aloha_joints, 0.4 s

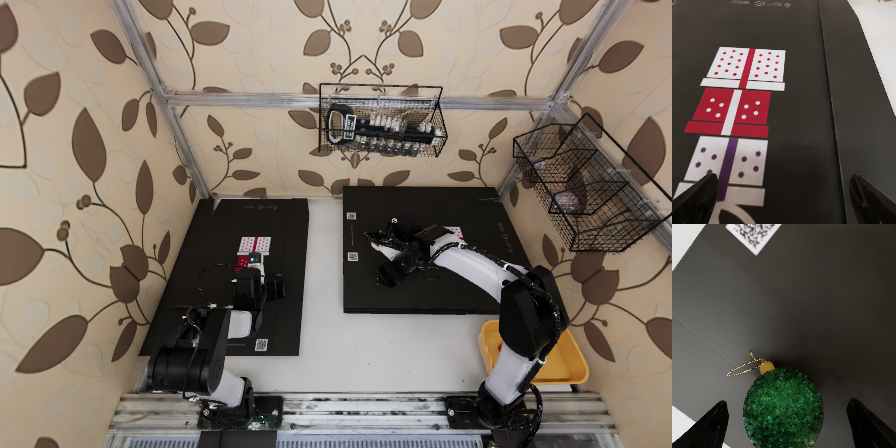R joints 30 105 79 -48 -3 -11, 345 -97 96, 23 19 -96, 65 -76 0, 84. L joints -3 88 20 31 -4 -4, 355 295 45, 82 2 -58, 4 -100 2, 93. Camera -123 79 885, 64 -1 -77, -1 -100 1
[-0.057, 1.528, 0.353, 0.547, -0.066, -0.072, 1.00, 0.516, 1.835, 1.386, -0.846, -0.050, -0.187, 0.90]

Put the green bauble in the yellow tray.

[-0.057, 1.528, 0.353, 0.547, -0.066, -0.072, 1.00, 0.518, 1.851, 1.343, -0.790, -0.048, -0.174, 0.84]
